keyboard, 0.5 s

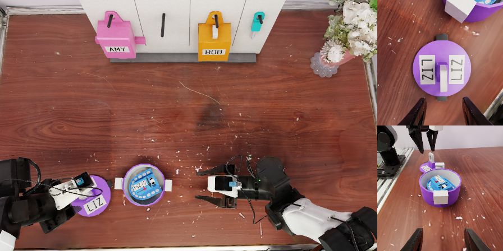R 37 786 40, -96 27 5, 6 3 100, 50. L -282 780 3, 26 96 13, 52 -2 -85, 45. Camera 859, 1 97 24, 100 -1 0

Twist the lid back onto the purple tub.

L> r1
